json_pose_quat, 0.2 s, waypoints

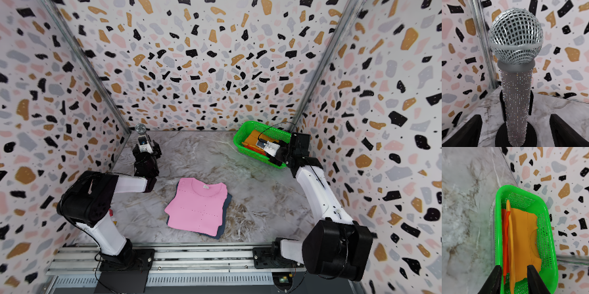R 403 -299 234, 76 28 -59, 64 -46 61, 25. L 474 311 189, 91 42 0, 42 -91 -8, 74. Camera -56 -59 798, 64 -2 -77, -1 -100 1
{"right": {"position": [0.403, -0.299, 0.234], "rotation": [0.114, 0.732, 0.508, 0.440], "gripper": 0.025}, "left": {"position": [0.474, 0.311, 0.189], "rotation": [0.178, -0.694, -0.124, -0.686], "gripper": 0.074}}

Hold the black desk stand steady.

{"right": {"gripper": 0.026}, "left": {"position": [0.487, 0.318, 0.177], "rotation": [0.129, -0.689, -0.062, -0.711], "gripper": 0.075}}
